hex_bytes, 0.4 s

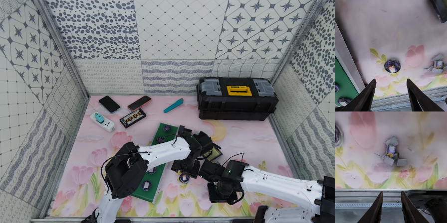R 206 819 215, 1 100 -2, 100 0 2, 34. L 78 823 324, -1 100 -1, 94 1 -35, 60. Camera 887, 0 77 64, 100 0 0

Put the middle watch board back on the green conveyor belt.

8008007FD8008008009C08027FD87180080080051E
